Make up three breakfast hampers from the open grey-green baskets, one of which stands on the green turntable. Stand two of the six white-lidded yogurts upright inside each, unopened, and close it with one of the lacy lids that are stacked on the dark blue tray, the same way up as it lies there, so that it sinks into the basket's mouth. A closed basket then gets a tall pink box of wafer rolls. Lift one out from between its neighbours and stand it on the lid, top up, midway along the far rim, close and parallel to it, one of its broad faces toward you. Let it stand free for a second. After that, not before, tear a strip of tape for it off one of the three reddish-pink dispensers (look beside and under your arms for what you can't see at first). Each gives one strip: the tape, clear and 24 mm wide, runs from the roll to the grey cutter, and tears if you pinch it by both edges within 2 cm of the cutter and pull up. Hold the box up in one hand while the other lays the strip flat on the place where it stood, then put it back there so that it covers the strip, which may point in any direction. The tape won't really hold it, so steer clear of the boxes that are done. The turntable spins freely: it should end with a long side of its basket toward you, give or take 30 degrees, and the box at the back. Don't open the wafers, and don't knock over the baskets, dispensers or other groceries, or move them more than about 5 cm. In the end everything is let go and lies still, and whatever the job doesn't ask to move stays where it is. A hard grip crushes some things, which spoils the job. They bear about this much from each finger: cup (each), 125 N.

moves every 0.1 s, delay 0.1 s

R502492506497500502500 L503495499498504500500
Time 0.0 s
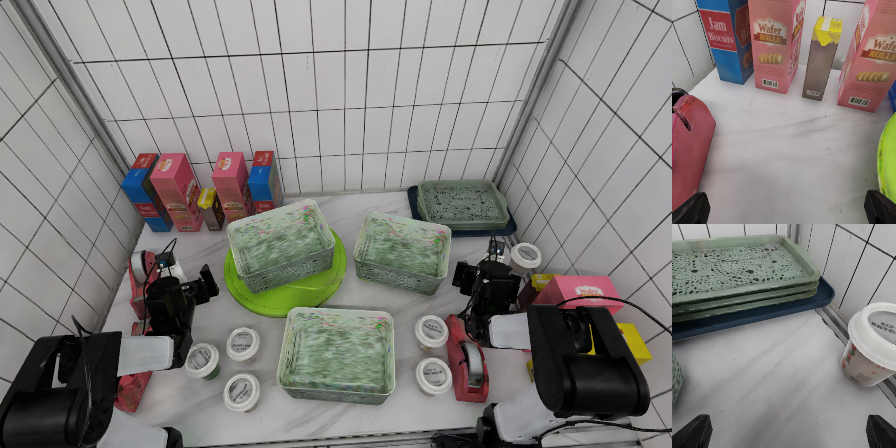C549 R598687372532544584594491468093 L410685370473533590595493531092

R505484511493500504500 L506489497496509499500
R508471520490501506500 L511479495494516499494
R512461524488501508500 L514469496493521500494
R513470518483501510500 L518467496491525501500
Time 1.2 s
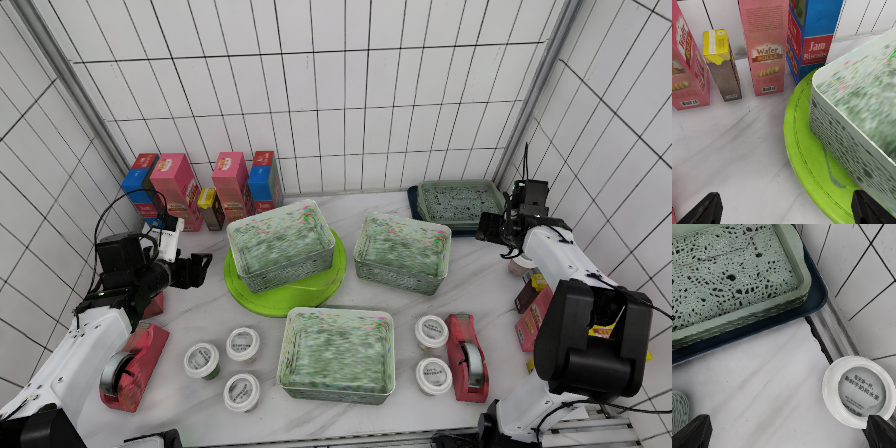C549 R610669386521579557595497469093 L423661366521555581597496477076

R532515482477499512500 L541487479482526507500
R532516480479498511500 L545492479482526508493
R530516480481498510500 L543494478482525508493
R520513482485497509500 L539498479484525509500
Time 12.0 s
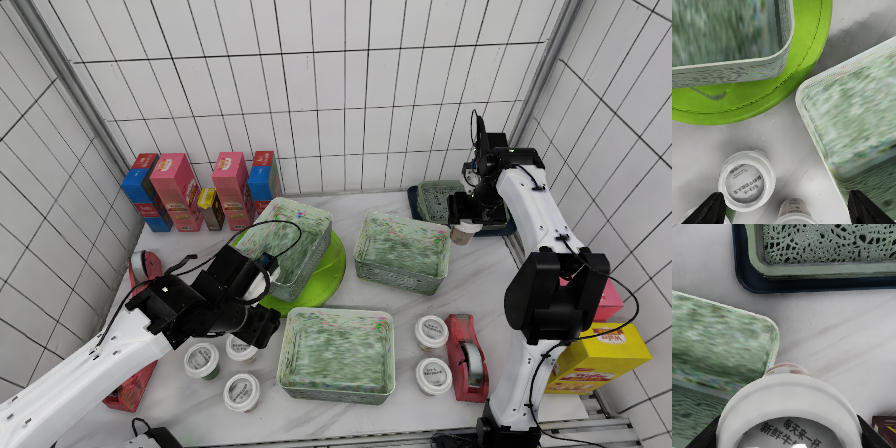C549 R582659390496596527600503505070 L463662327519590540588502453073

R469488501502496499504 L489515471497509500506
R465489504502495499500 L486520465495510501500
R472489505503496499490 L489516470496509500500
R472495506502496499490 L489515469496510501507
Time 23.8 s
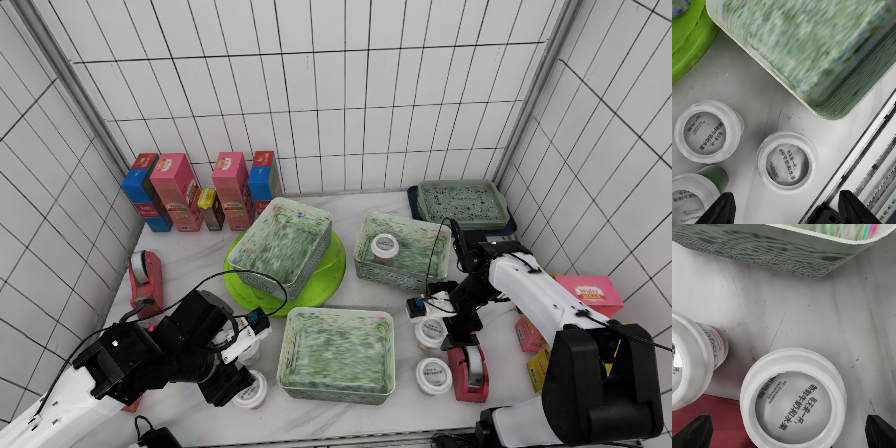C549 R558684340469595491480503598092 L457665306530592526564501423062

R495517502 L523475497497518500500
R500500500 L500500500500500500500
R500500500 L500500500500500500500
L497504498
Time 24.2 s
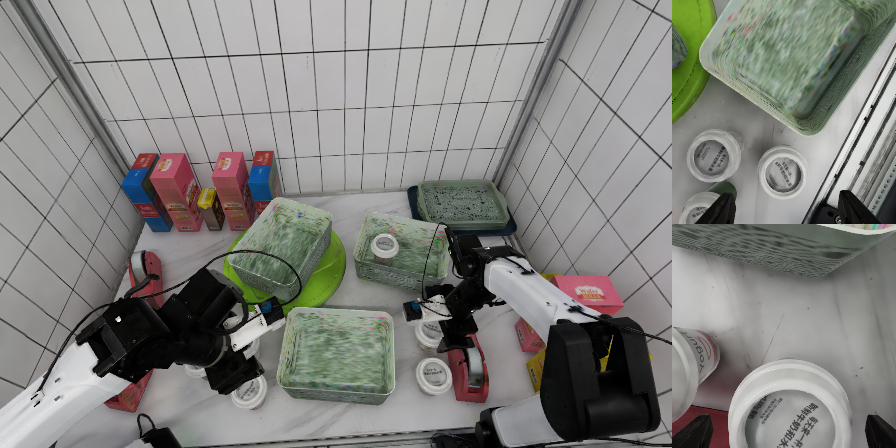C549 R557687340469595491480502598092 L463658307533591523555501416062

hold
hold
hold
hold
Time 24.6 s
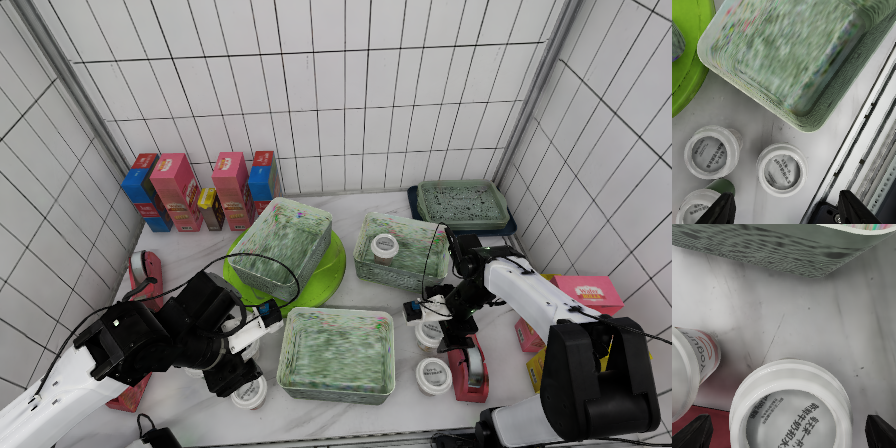C549 R557687340469595491480503598092 L462658307533592523555501416062

R499502500 L496510498499496501508
R499505500 L491519496499492502508
R498508501 L486530493497488503513
R497510501 L484534492497486503508
R497512500 L486531494498486502500
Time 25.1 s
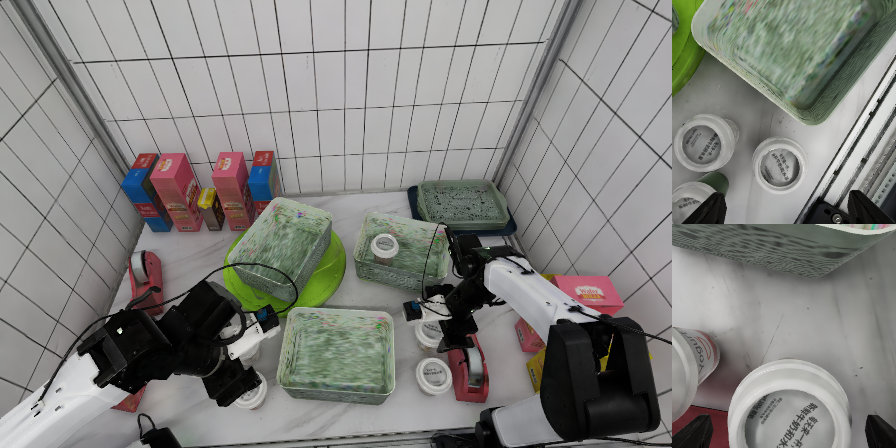C549 R557687340469595492480502598092 L460663305530593523560500420075

R498511498 L491521498499489501500
R498510497 L493517499500490501515
R498509497 L494516500500491500515
R498508497 L492518498499492501508
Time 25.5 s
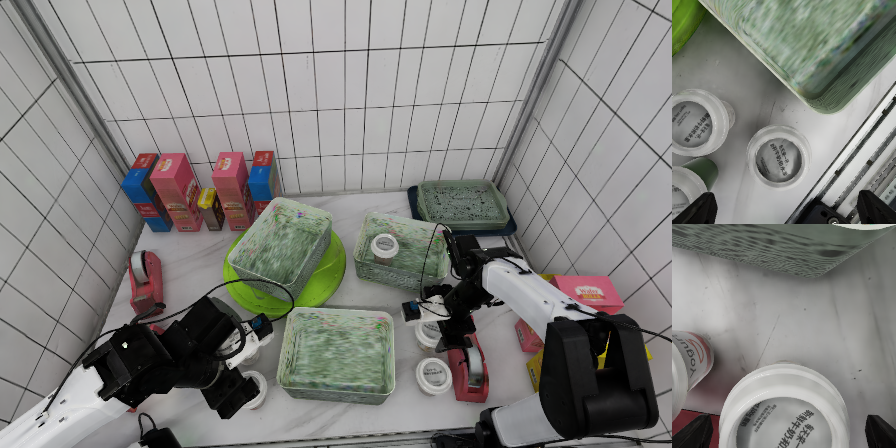C549 R556688341469595492480502598092 L457669303526594524568500426087

R499508497 L492517498499492501500
R499508497 L494514498499493501500
R499508496 L494514498499494501500
R499507497 L494513498499494501500
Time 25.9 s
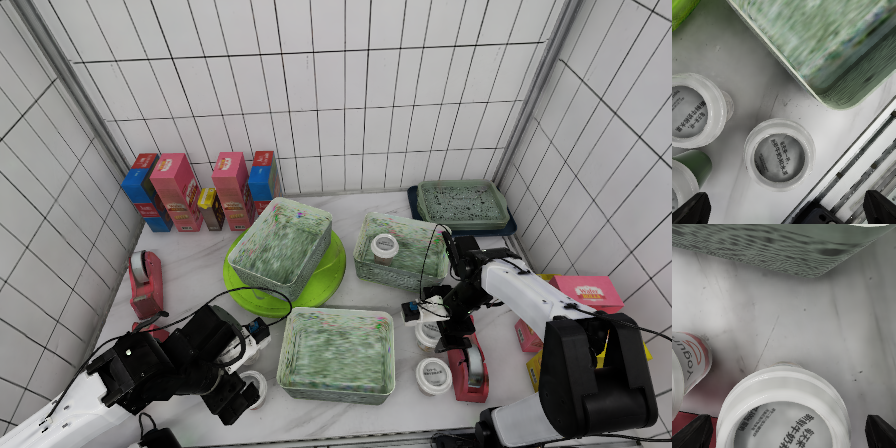C549 R556689341469595492480502598092 L456673302524594524572500431091

R499504499 L494514498500495501500
L494512498500495501500
L496510499500496501500
L497507500
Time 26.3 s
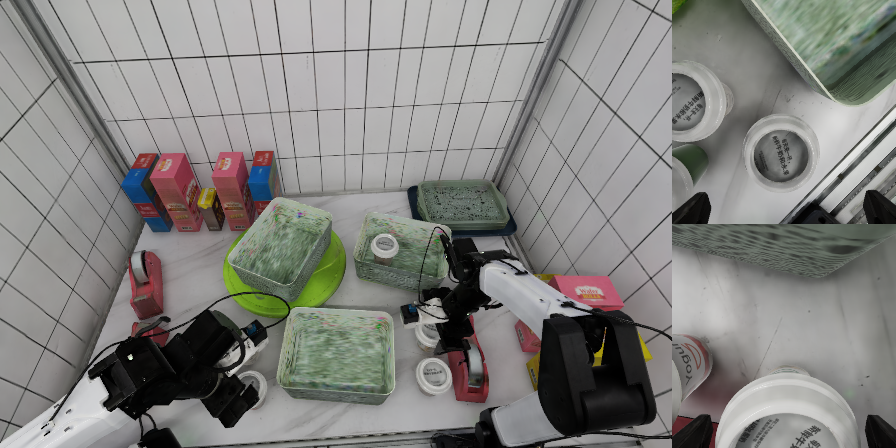C549 R556690340469595491480503598092 L455675302522594524575500434091

L498506500
L497507499
L497507499
L497506499
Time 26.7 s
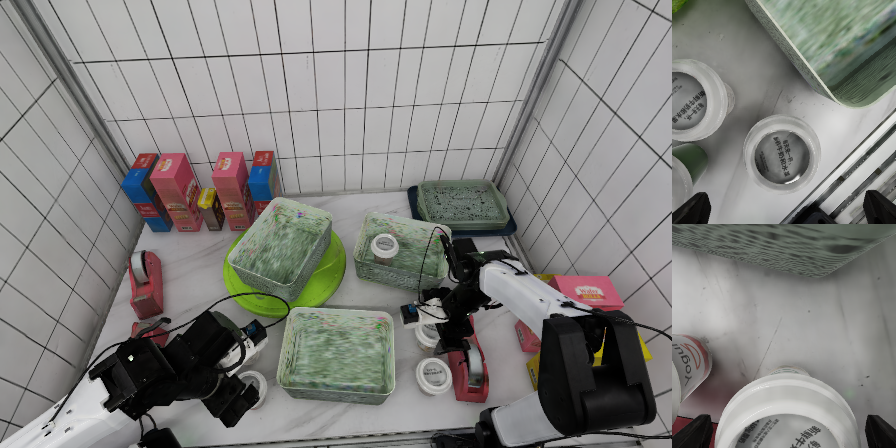C549 R556691340469595491480503598092 L454676302522594525576500435091

L499502500
L500500500
hold
hold
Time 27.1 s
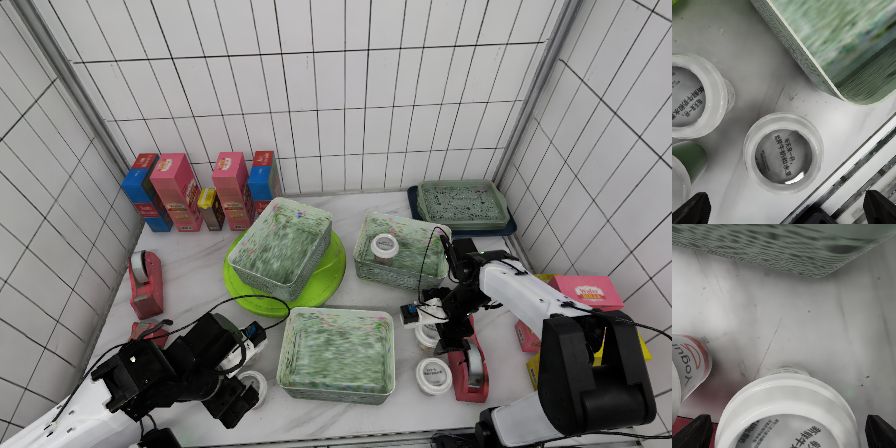C549 R556691340469595491480503598092 L454677302521595525576500435091

hold
hold
R500500499500500500471
R500500499500500500471
R500500500501500500485
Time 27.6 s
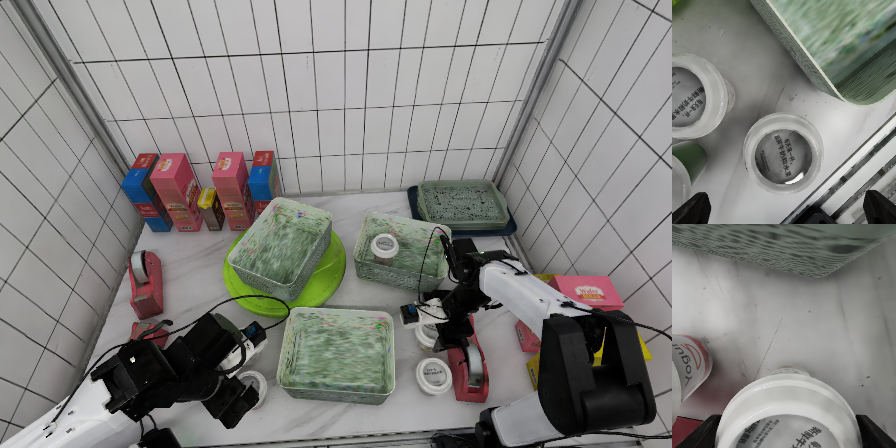C549 R556691340469595491480503598075 L454677302521594525576500435091

R500500500501500500493
R500500500501500500493
R500500500501500500493
R500486500 L500506501
R500472500 L501512501
R500459505500503500490 L501517502
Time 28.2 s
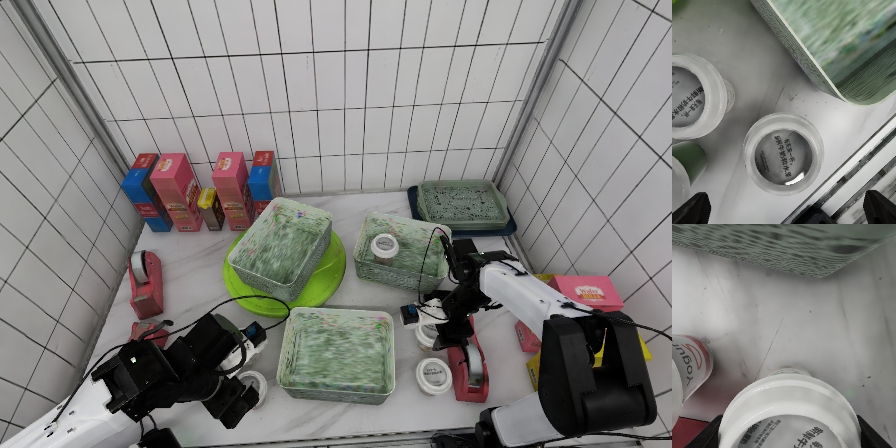C549 R556690340469595491480503598071 L454678302521595525576500435091

R499448512502506501490 L503517504
R499445514502509501490 L504516506
R500461506500507501490 L505510506
R500463508498510501490 L505510506
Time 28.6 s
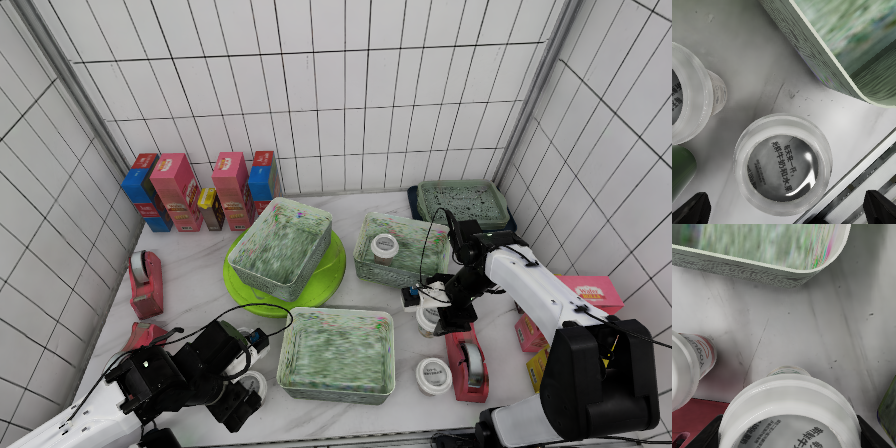C549 R555678344469595494485501599071 L454684301520595524576500435091

R500461512498513501490 L505512506
R499454520499517502490 L504517506
R500456527500519502490 L503517506
R501462528498520502490 L504515507
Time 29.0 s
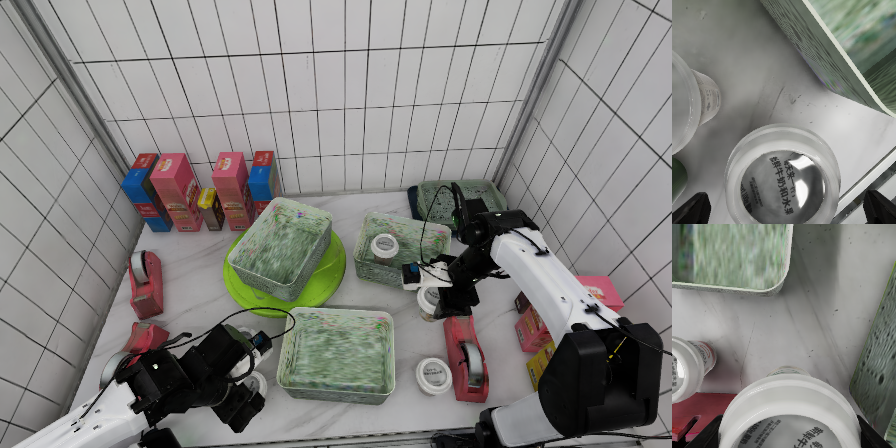C549 R555668348468595498494500600071 L454688302520595524576500436091

R501465530497519502490 L505512506
R502471535498519501490 L504509506
R504476539499519501490 L504506505
R506480542499519500490 L503505504
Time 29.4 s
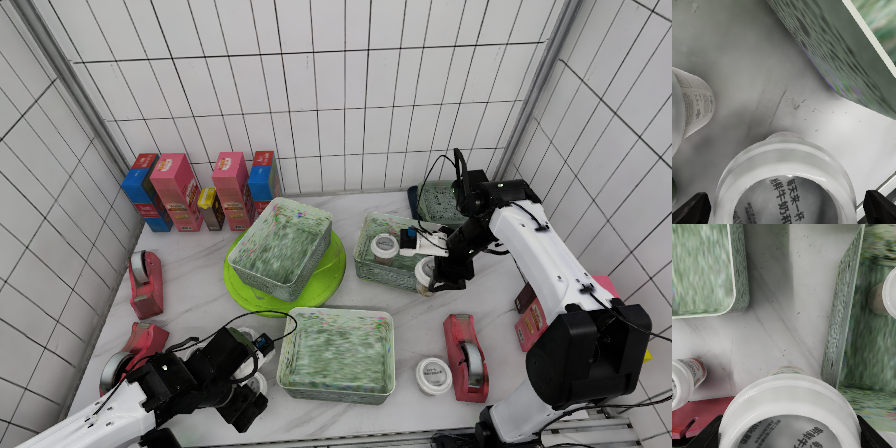C549 R554657359467594503513502599071 L455693303520595525577500436091

R507485530499514500490 L503503503
R509491532500512499490 L501502502
R511495535500512499490 L501501502
R512497545501513499490
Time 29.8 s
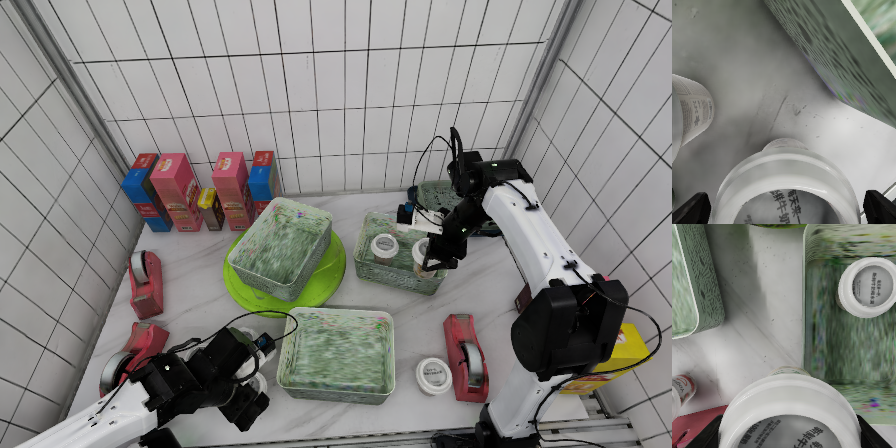C549 R555655368468594504525504597071 L455693304521594525577500436091

R514506548502511499490
R516512545502509499490
R516515542502507499490
R514520539504506499490
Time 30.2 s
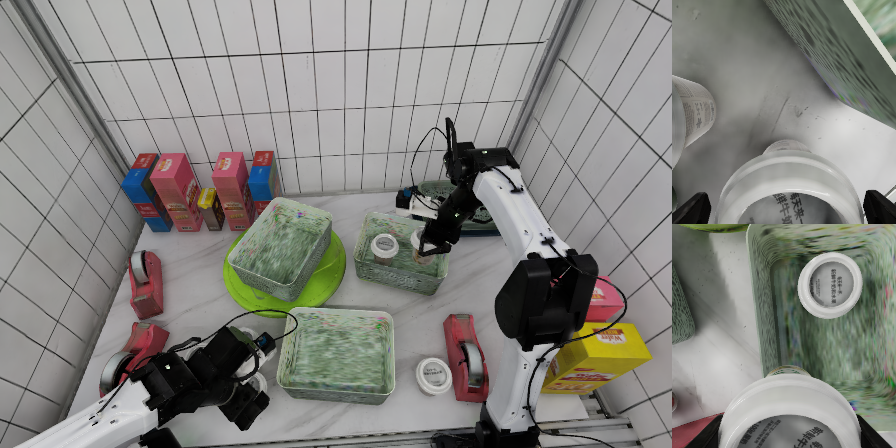C549 R557660380469595504534507594071 L455694304521594525577501436091

R513526535505505499490
R511524528506504499490
R510529521505503499490
R509531518505502499490
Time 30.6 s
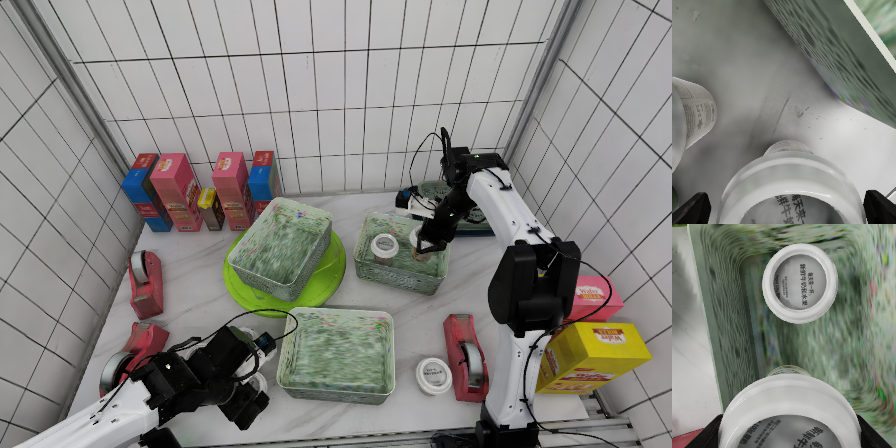C549 R558668387469595505537507593071 L455694304520595526576501435091

R508530516505502499490
R508518516506502499490
R508513516506502499490
R507511515506502499490
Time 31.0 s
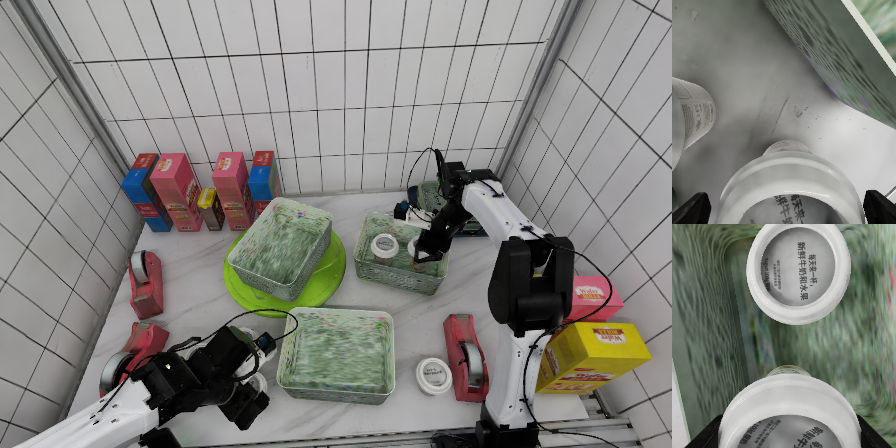C549 R558678388470595504537507593071 L455694304521595525576501435091

R507513513505502500490
R508512511504502500490
R507508512504502500490
R507507512504502500490
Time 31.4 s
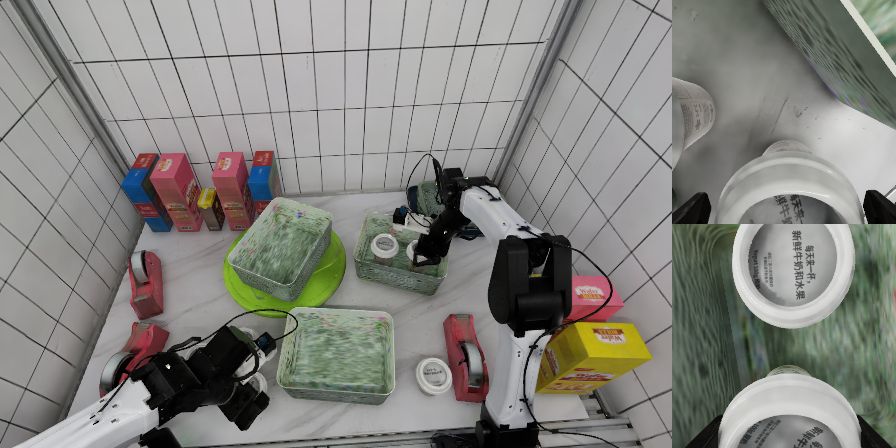C549 R558682388470595506537506593071 L455694304521595525576501435091

R507508511504502499490
R507510509503502499490
R507508509503502500490
R507504510503502500490
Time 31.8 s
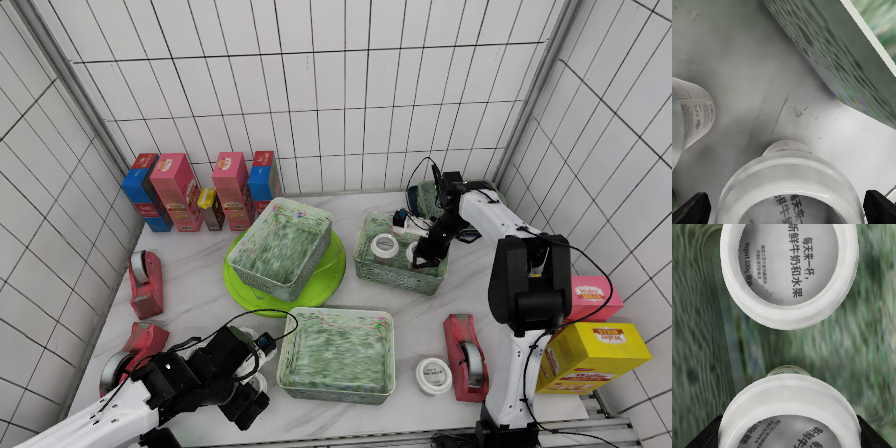C549 R558685388470595506537506593071 L455694304521595525576501435091

R507502511503502500490
R507501510503502500490
R507500509
R507500509
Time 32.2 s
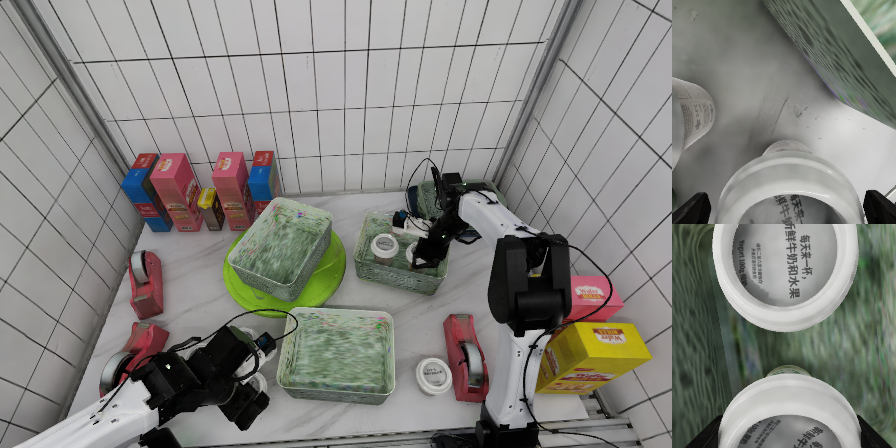C549 R558686389470595507538505593071 L455694304521595525576501435091

R507500508
R506500507
R503499506
R501498504
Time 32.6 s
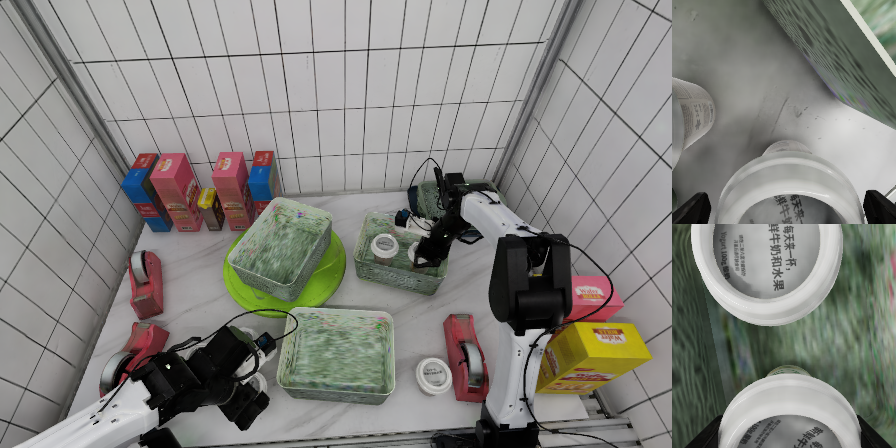C549 R560686390470595508539504592071 L455694304521595525576501435091

R500497503
R500497503
R500497502
R499497502
R500498502
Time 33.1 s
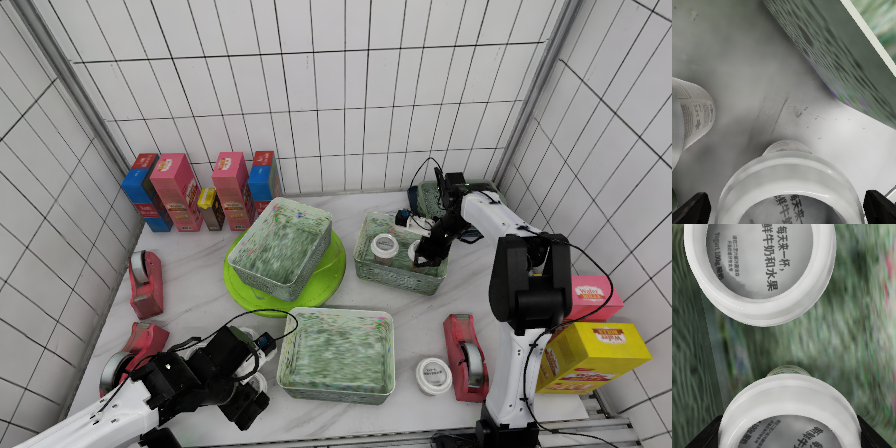C549 R560686390470595509539504592071 L455694304521595525576501435091

R500498501
hold
hold
hold
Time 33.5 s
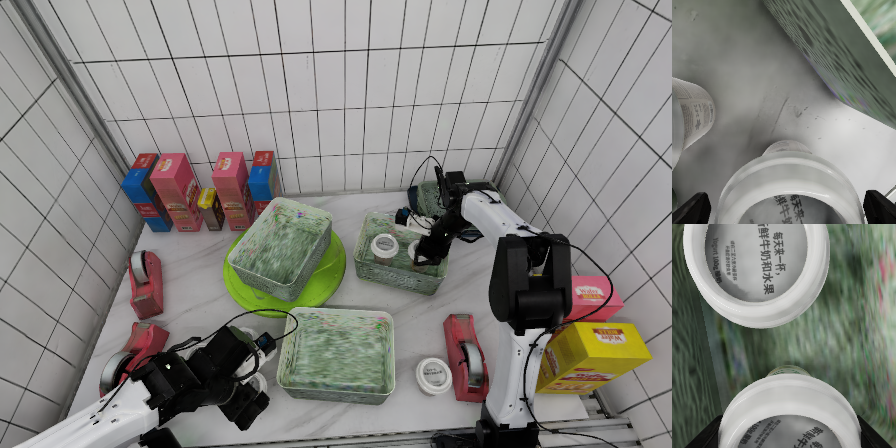C549 R560686391470595510539503592071 L455694304521595525576501435091

R500502499
R500504499
R500506499
R500508499
R499509498
R500510497
R500510496498499500516 L500500499500500500472
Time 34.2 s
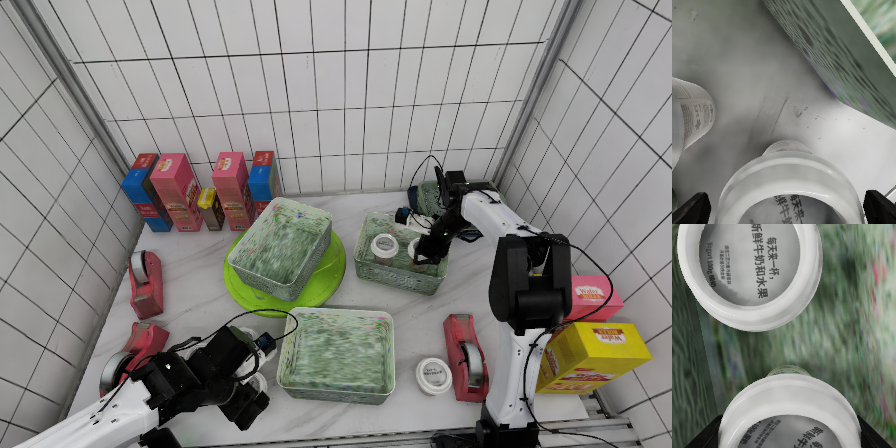C549 R560686392470595511539501592071 L455694304521595525576501435091

R500510495497499499516 L500500499500500500471
R500509494497499499512 L500500499500500500484
R500509494 L500500500500500500492
R500509494 L500500500500500500492
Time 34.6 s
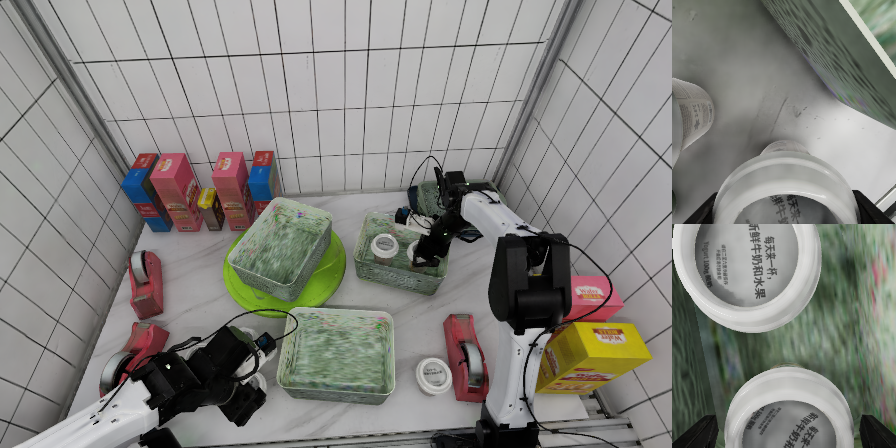C549 R560686392470595511539501592085 L455694304521595525576500435072

R500508494 L500500500500500500492
R500496495 L500487500
R500482496 L500473500
R499462494 L499451499501503499490
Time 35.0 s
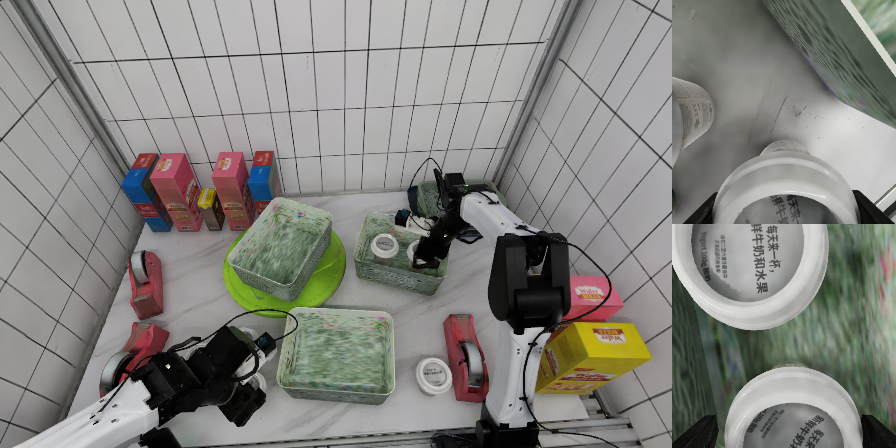C549 R560687391470595510539503592085 L455693304520595524576500435072

R499446492 L501433499503507497490
R498450480 L501432497503511497490
R498458467 L498442492501514498490
R497464458500498500500 L496453489499516500490
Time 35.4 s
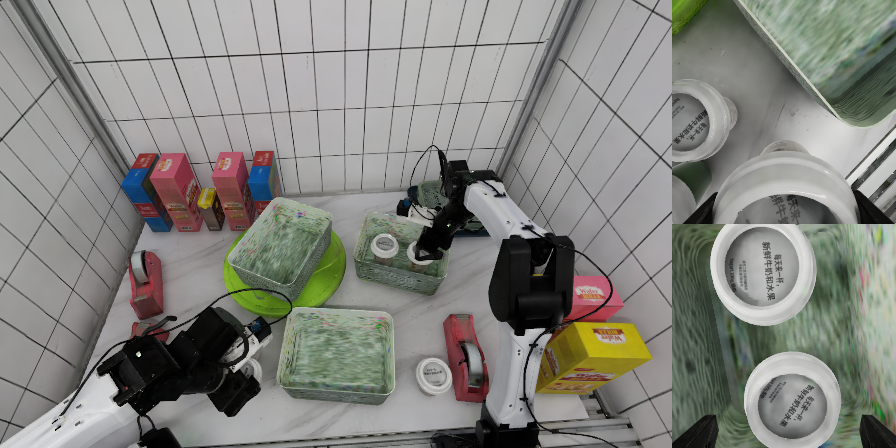C549 R560677390470595509539503592085 L456675305525593527573501431072

R496471454 L507460493498519501490
R494478453501497499500 L519461499499521500490
R493483456501497499500 L525465503500521499490
R493485459501497499500 L532474507500520499490
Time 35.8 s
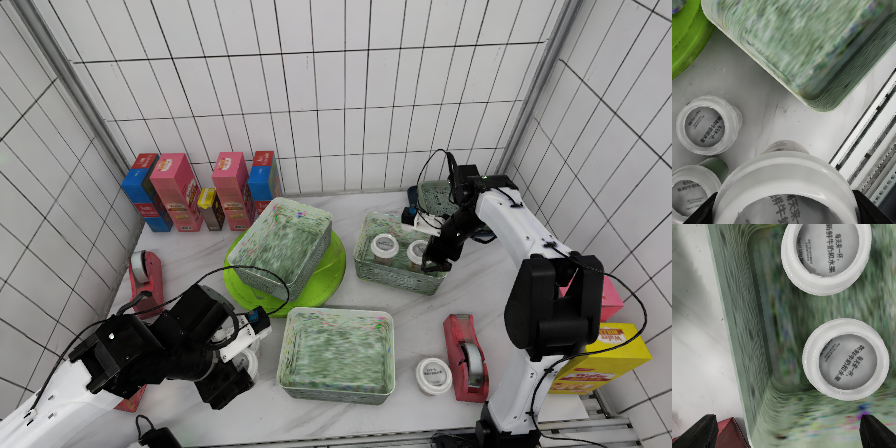C549 R561671377471595508539505592085 L458662305527594522562500421072

R494487461502497499500 L537480510500519498490
R496489459502497498500 L542480513500518498490
R495490458502497498500 L545485517501517497490
R495490459502497498500 L546489518501517497490
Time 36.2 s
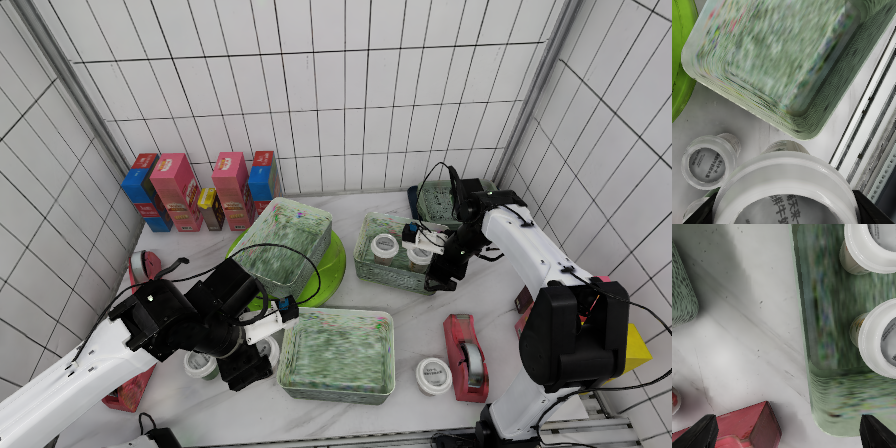C549 R560670365472596506537506593085 L466658309528595515549499413072

R496492460502498498500 L546492519502517496490
R496495459502498498507 L543501521502517496490
R496497457501498498507 L540509522502516496490
R496498459 L536515521502516496490
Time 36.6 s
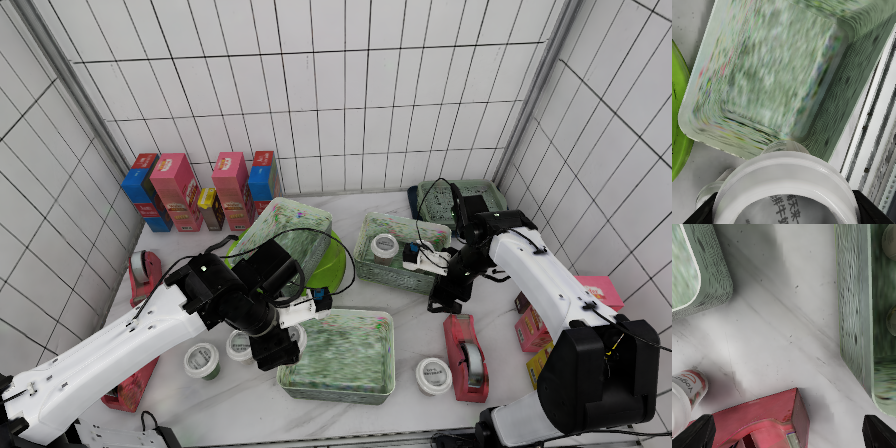C549 R559670351474596505533504594090 L479660317528596509535498406072

R497499458501499498500 L531521518502513495490
R497500455 L527524516503511494490
R497500458500500498500 L522523512503509494490
R497501458500500499500 L515529507502507495490
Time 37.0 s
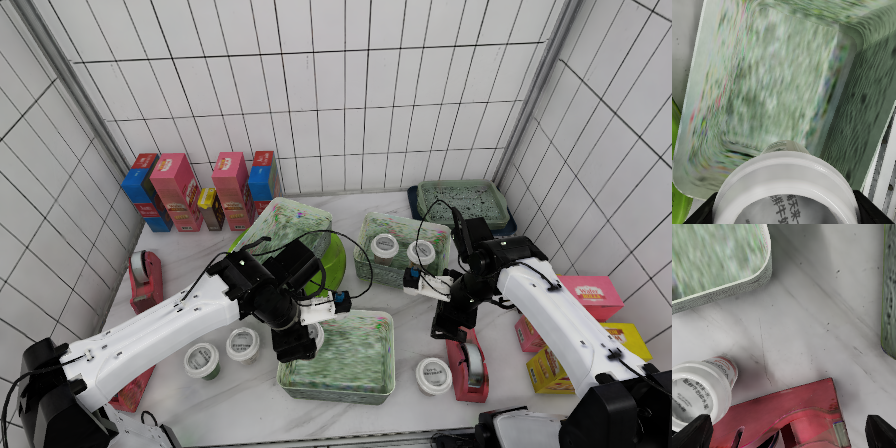C549 R558671338475597505531503595092 L485669322528596505525498403072

R498503459499500499500 L512530505502505495490
R499504461 L510528504501503495490
R499501472 L511516506502503495490
R499501476 L512512507502502495490
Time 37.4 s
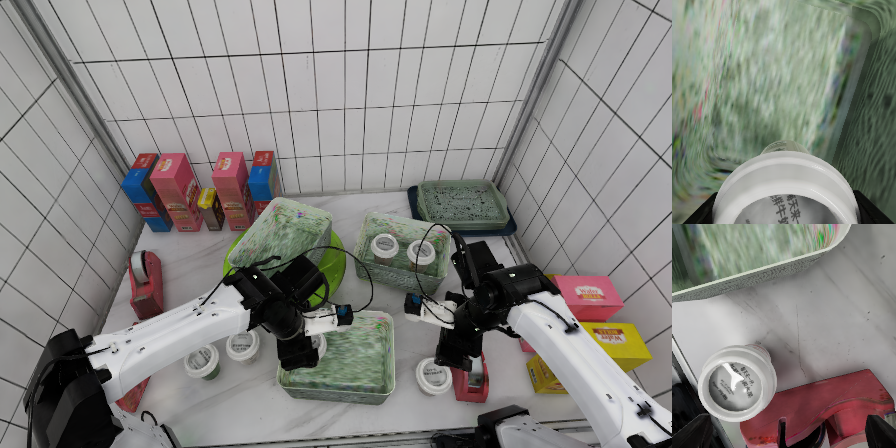C549 R558672326476597505529503596092 L486680322528596504522498402072

R499502479499501499500 L511511506502502495490
R499502478 L508513504501502496490
R500501481 L507512503500502497490
R501501483 L507509503500502497490
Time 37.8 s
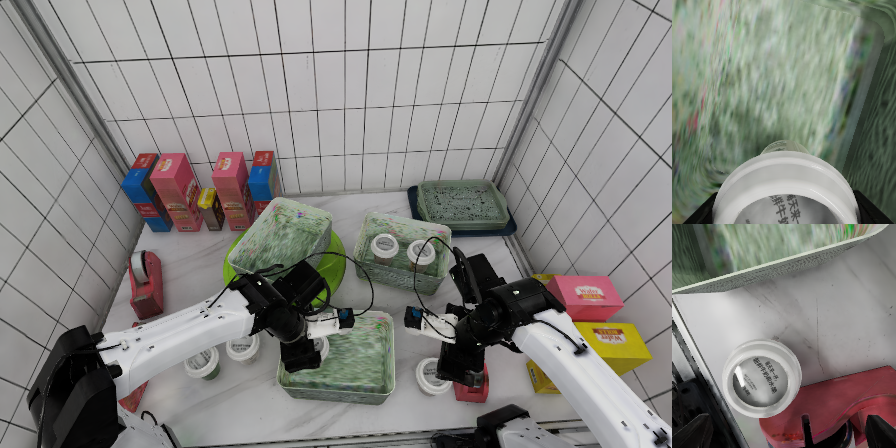C549 R557673320477597504529503596092 L487684323529596506521499402072

R501500485 L507507503500502496490
R500500486 L506507502500502496490
R500500487500500500500 L506508502500502497490
R500501487 L506507502500502497490
